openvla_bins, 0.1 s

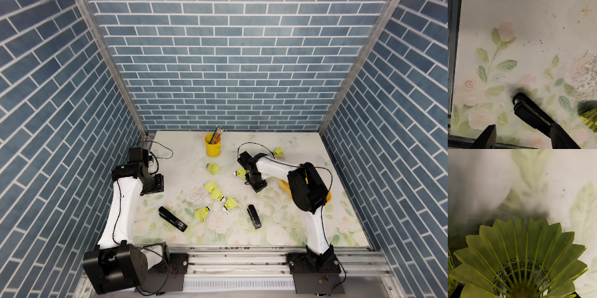R 171 197 968, 18 56 81, 49 66 -57, 46. L -289 164 767, -5 39 92, 99 -13 11, 52. Camera 883, 0 -64 -77

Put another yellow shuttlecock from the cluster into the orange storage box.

128 128 128 128 128 128 131 128 128 128 128 128 128 146
